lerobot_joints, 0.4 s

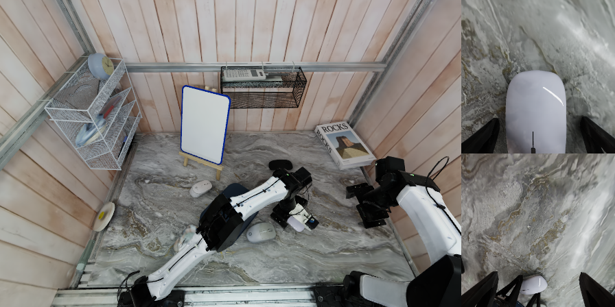R joints -18 76 60 -64 -3 63, 240 -372 134, 18 0 -98, -97 -16 -18, 84. L joints -56 154 142 -68 19 83, 260 -181 20, -18 -31 -93, -64 75 -13, 85. Camera -48 62 800, 63 -1 -77, -2 -100 0
{"right_j1.pos": -17.5, "right_j2.pos": 75.6, "right_j3.pos": 59.5, "right_j4.pos": -63.5, "right_j5.pos": -2.7, "right_j6.pos": 63.0, "right_grip.pos": 94, "left_j1.pos": -55.8, "left_j2.pos": 153.8, "left_j3.pos": 141.6, "left_j4.pos": -68.0, "left_j5.pos": 19.0, "left_j6.pos": 82.7, "left_grip.pos": 95}

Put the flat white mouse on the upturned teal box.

{"right_j1.pos": -17.5, "right_j2.pos": 75.6, "right_j3.pos": 59.5, "right_j4.pos": -63.5, "right_j5.pos": -2.7, "right_j6.pos": 63.0, "right_grip.pos": 94, "left_j1.pos": -55.7, "left_j2.pos": 153.4, "left_j3.pos": 141.6, "left_j4.pos": -68.2, "left_j5.pos": 18.7, "left_j6.pos": 82.7, "left_grip.pos": 92}
